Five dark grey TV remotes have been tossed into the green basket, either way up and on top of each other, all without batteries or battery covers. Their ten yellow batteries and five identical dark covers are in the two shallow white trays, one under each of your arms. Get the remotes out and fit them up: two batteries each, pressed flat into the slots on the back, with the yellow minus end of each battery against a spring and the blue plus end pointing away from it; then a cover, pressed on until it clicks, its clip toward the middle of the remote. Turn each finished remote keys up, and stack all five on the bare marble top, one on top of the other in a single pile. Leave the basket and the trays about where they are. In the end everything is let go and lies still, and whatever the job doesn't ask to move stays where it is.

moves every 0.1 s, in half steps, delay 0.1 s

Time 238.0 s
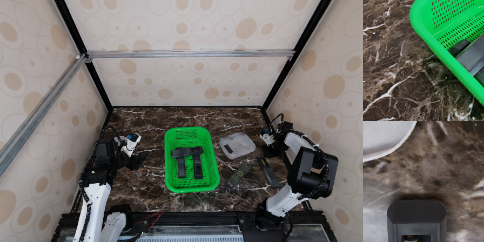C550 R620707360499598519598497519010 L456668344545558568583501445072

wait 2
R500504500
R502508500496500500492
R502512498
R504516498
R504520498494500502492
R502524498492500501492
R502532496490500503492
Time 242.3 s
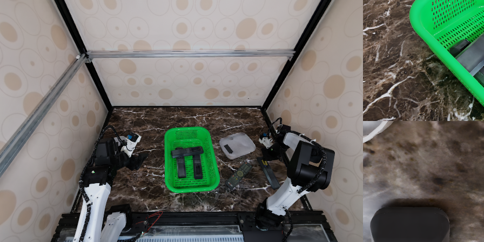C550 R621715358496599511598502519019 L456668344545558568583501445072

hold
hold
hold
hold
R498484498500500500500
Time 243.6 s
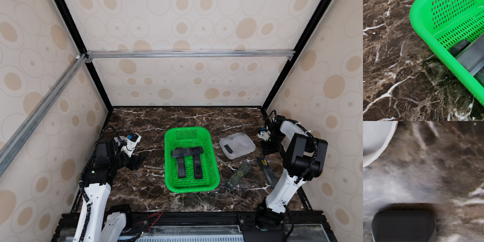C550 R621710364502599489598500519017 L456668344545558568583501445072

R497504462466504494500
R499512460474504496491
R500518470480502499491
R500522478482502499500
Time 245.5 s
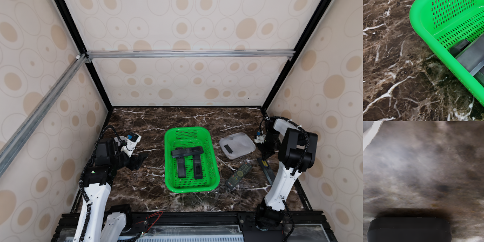C550 R621716359503596473598502518006 L456668344545558568583501445072

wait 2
R502494500
R502490500
R500484498
R498482494496500498500
R499478490
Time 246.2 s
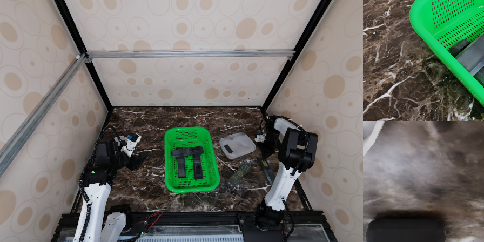C550 R621715361503597475598501518006 L456668344545558568583501445072

R499474486
R497464484496500500500
R497454480498500500500
R496450472508500503500
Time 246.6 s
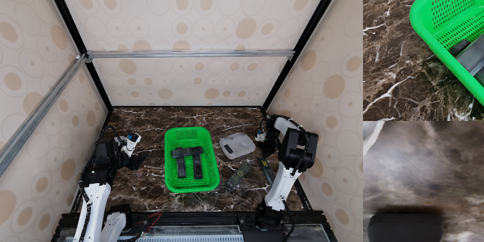C550 R621713360503597474598502518006 L456668344545558568583501445072

R498446466518500503500
R495460462520498503500
R497478466520498505500
R498494476520498505500
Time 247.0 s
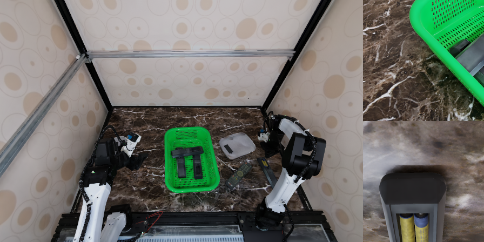C550 R621706356503599484598500518006 L456668344545558568583501445072

R497502482518496505500
R499500486518496505500
R499496490518496503500
R498496494512498503500
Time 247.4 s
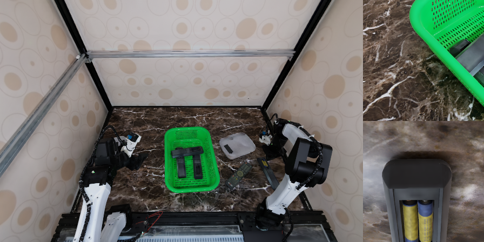C550 R621707353501600491598500518006 L456668344545558568583501445072

R496496496508498503500
R496498496
R497498492
R497498490
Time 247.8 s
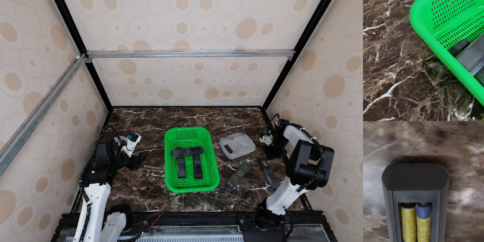C550 R621707354501600494598500519006 L456668344545558568583501445072

R497496490
R497496492
R498496494
R498498496
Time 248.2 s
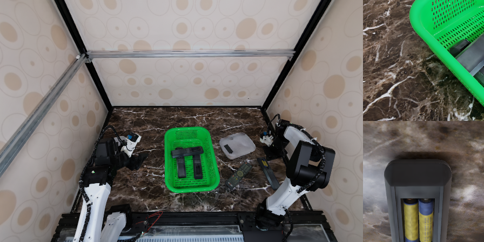C550 R621706353501600495598500519006 L456668344545558568583501445072

hold
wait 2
R500510498508500499500
R500520500518500497500
R502528504518500497500
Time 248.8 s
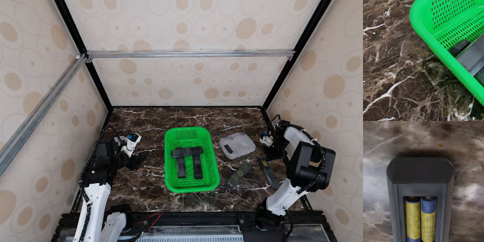C550 R620708351500600496598501519006 L456668344545558568583501445072

R507528519518500497500
R510532529512500499500
R508536525504500500500
R507536519
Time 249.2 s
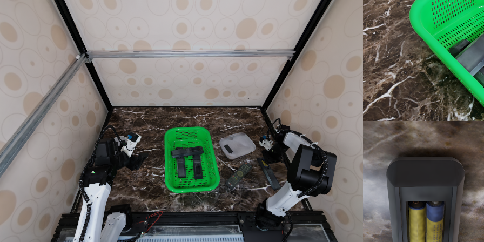C550 R620711351500600502598499519006 L456668344545558568583501445072

R505538512496500502500
R503532510
R503528508496500502500
R500534500492500503500
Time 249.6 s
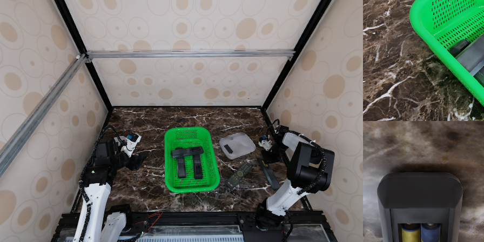C550 R620714352500600501598500519006 L456668344545558568583501445072

R496538494490500505500
R497540492488500505500
R497534492490500505500
R495538490488500505500
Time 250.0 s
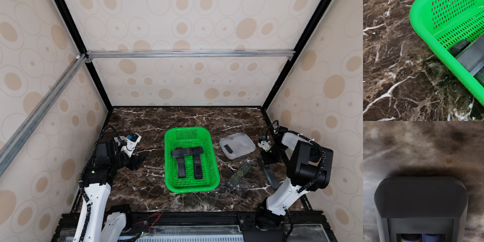C550 R620716352499600499598501519006 L456668344545558568583501445072

R495540488488500505500
R493546485485500507500
R491550481483500507500
R491554479481500507500
R492554477481500507500
R492552477481500507500
R490552477481500507500
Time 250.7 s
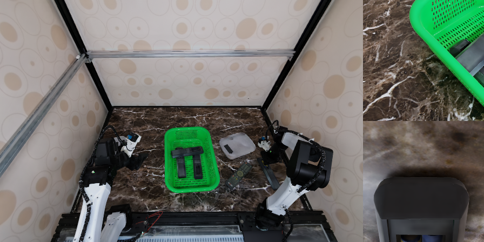C550 R620716352499600498598502519006 L456668344545558568583501445072

R490552477481500507500
R492552477481500507500
R492552477481500507500
R492552477483500507500
R492552477483500507500
R490552477483500507500
R493534481488500505500
R495516488492500503500
R498498494496500502500
R502480500502500498500
R502476500
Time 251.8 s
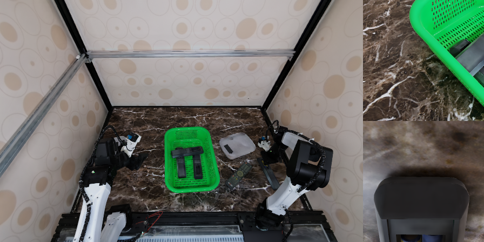C550 R620716352498600498598502519006 L456668344545558568583501445072

R502472500
R500464502
R500456506
R485446519502498500500
